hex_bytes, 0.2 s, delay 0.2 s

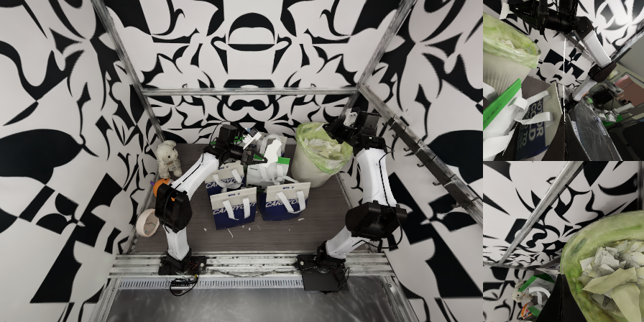R 389 502 609, -28 41 87, 73 68 -9, 0. L 101 544 443, 96 11 -27, -15 -59 -79, 0. Camera 893, 1 78 63, 100 -1 0

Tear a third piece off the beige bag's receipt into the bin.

7BA89B8B67767957FAFFF8058017FF800800800FFF
